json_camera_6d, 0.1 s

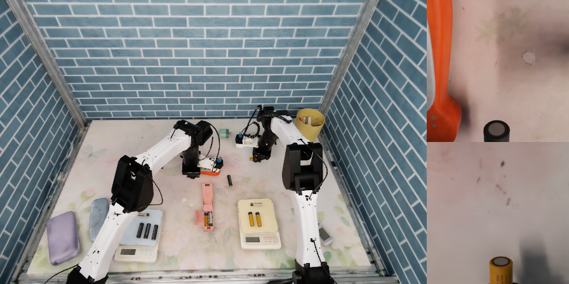R 178 69 1047, -24 63 74, 26 -69 67, 13. L -80 129 972, -1 67 74, 2 74 -67, 13. Camera 866, 1 -66 -75
{"right": {"position": [0.178, 0.069, 1.047], "rotation": [-0.935, -0.355, -0.003, 0.262, -0.693, 0.671], "gripper": 0.013}, "left": {"position": [-0.080, 0.129, 0.972], "rotation": [1.000, -0.005, 0.021, 0.018, 0.745, -0.667], "gripper": 0.013}}

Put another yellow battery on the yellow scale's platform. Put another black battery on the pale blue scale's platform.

{"right": {"position": [0.176, 0.057, 0.983], "rotation": [-0.859, -0.503, 0.100, 0.456, -0.661, 0.596], "gripper": 0.000}, "left": {"position": [-0.106, 0.126, 0.925], "rotation": [0.965, -0.179, 0.189, 0.260, 0.714, -0.651], "gripper": 0.000}}
